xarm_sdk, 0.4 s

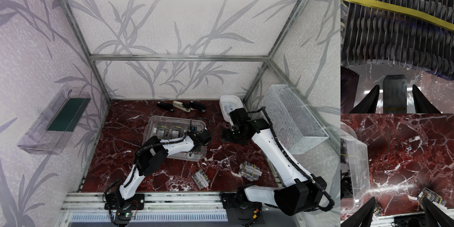R 262 -260 187, 30 -4 -95, -14 -99 0, 80. L 303 -66 31, 45 -4 -89, -6 -100 2, 59. Camera -120 76 883, 63 -1 -77, -1 -100 1
right.set_servo_cartesian([262.2, -259.6, 187.4, -179.8, -17.5, -7.9])
right.set_gripper_position(725)
left.set_servo_cartesian([302.9, -65.9, 31.4, 178.8, -26.6, -2.9])
left.set_gripper_position(538)

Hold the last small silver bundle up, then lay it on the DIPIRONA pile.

right.set_servo_cartesian([262.3, -259.5, 187.5, -179.8, -17.5, -7.9])
left.set_servo_cartesian([302.5, -66.5, 20.2, 179.6, -25.7, -4.3])
left.set_gripper_position(537)
